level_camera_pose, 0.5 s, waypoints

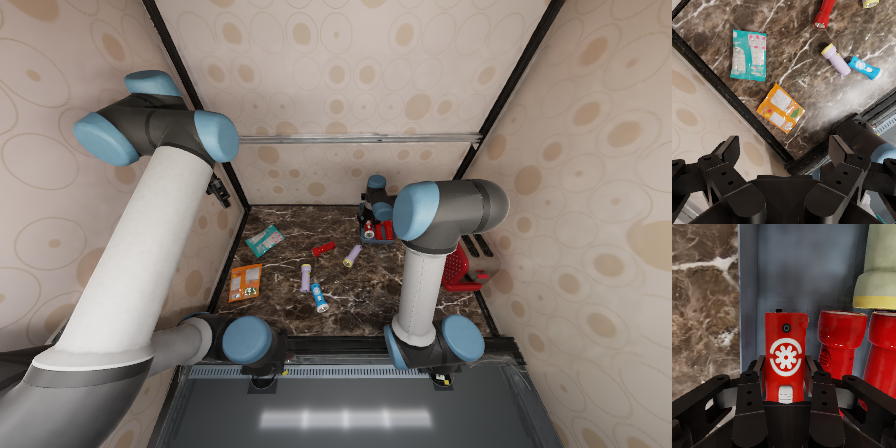R 171 829 681, 0 100 0, 100 0 0, 34. L -343 416 444, 0 100 0, 77 0 -64, 85. Camera 884, 0 77 64, 100 0 0
R543707420500600500600500500034 L414604361500600500577500436085

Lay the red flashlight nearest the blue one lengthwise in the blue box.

R547713420500600500600500500000 L414604361500600499577500436085
